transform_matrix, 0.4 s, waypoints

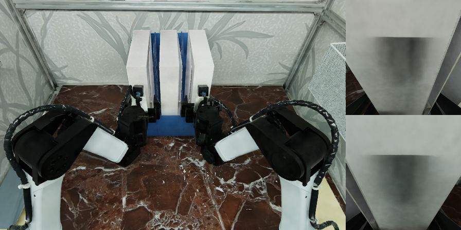R 470 -98 168, 100 2 -3, 2 -100 2, 84. L 468 102 170, 100 1 -1, 1 -100 -2, 82. Camera -117 -1 707, 68 -1 -73, 0 -100 1
right matrix: 0.028 0.021 0.999 0.470 0.020 -1.000 0.020 -0.098 0.999 0.020 -0.028 0.168; gripper: 0.084
left matrix: 0.014 0.008 1.000 0.468 -0.016 -1.000 0.008 0.102 1.000 -0.016 -0.013 0.170; gripper: 0.082

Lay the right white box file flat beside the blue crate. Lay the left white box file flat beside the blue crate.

right matrix: 0.027 0.022 0.999 0.470 0.019 -1.000 0.021 -0.098 0.999 0.018 -0.027 0.168; gripper: 0.024
left matrix: 0.013 0.009 1.000 0.468 -0.016 -1.000 0.010 0.102 1.000 -0.016 -0.013 0.170; gripper: 0.023
